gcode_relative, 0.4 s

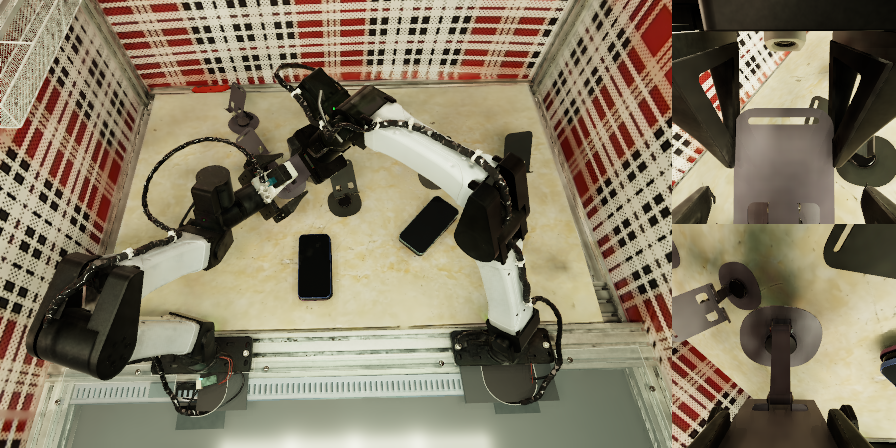R 343 89 179, 22 47 -86, -71 -53 -47, 58. L 330 120 161, 68 -70 -24, -71 -52 -48, 90. Camera -143 24 829, 47 0 -88, -2 -100 -2

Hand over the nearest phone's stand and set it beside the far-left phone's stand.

T1 G91 G1 X0.0 Y0.0 Z0.0 A0.0 B0.0 C0.0 S17.2
T2 G91 G1 X6.0 Y-6.1 Z-3.2 A0.0 B0.0 C0.0 S90.1
